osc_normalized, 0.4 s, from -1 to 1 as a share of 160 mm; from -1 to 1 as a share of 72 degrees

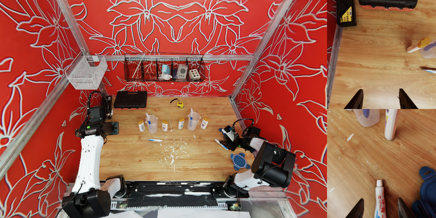R 286 -339 57, 52 49 -70, 68 -73 0, 48. L 274 350 229, 55 6 -83, 9 -100 -1, 49. Camera -128 62 873, 65 0 -76, 0 -100 0

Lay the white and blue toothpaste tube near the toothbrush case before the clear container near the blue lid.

[0.017, 0.042, -0.220, -0.001, 0.001, 0.033, -0.04, 0.000, 0.000, 0.000, 0.000, 0.000, 0.000, -0.07]
